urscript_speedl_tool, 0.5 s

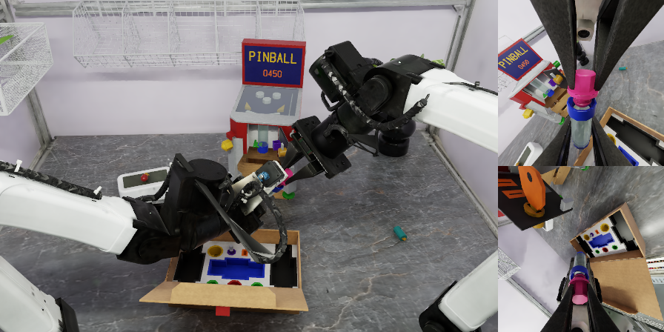R 65 430 576, -59 79 18, 55 56 -63, 19. L 22 481 583, 61 26 75, 57 52 -64, 24. Camera 678, 0 58 81, 100 0 0

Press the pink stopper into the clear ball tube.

speedl(in_tool([0.003, 0.006, 0.025, -0.08, -0.02, 0.00]), a=5) # right
rq_move(235) # right
speedl(in_tool([0.022, -0.003, -0.003, 0.00, 0.08, -0.03]), a=5) # left
rq_move(219) # left
